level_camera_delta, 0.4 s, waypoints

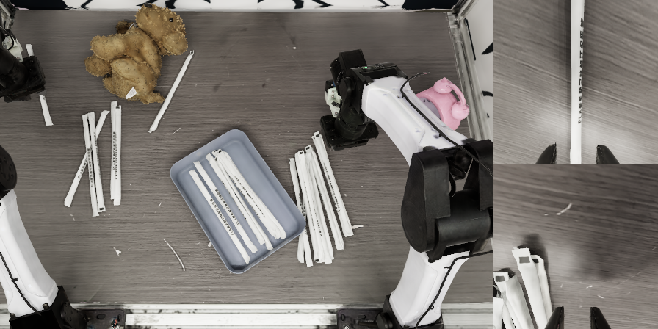R 205 806 319, 2 100 -4, 98 -1 21, 17. L -475 796 438, -5 99 10, 93 1 37, 27. Camera 843, 0 95 32, 100 0 0

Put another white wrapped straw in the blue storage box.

R498496498500500501499 L500518502500499500501
